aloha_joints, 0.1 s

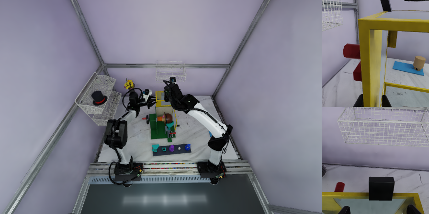R joints 49 109 128 -50 41 21, 406 -1 395, 91 6 -41, 7 -100 3, 55. L joints -7 103 69 33 67 0, 431 94 291, 27 -96 0, -96 -27 3, 17. Camera -126 80 892, 62 -2 -78, -2 -100 1
[-0.127, 1.791, 1.204, 0.568, 1.168, -0.007, 0.18, 0.859, 1.906, 2.232, -0.877, 0.718, 0.358, 0.58]

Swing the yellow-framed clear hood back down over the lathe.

[-0.127, 1.791, 1.204, 0.568, 1.168, -0.007, 0.17, 0.807, 1.913, 2.174, -0.705, 0.682, 0.299, 0.59]
